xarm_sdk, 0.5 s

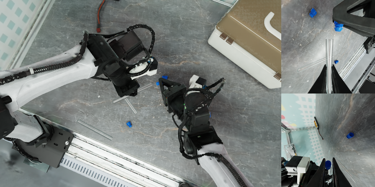R 318 -16 102, 53 71 -46, -34 -32 -88, 14. L 252 65 95, -16 -44 -89, -59 -68 44, 13. Camera 155 -5 751, 15 7 -99, 39 -92 0
right.set_servo_cartesian([317.7, -16.4, 101.6, -117.5, 3.9, -38.9])
right.set_gripper_position(126)
left.set_servo_cartesian([251.5, 64.6, 94.8, 153.7, -8.7, -36.8])
left.set_gripper_position(124)

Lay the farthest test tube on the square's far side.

right.set_servo_cartesian([317.1, -15.4, 93.3, -118.0, 3.3, -39.6])
right.set_gripper_position(0)
left.set_servo_cartesian([248.8, 64.7, 96.1, 152.6, -9.2, -36.9])
left.set_gripper_position(0)
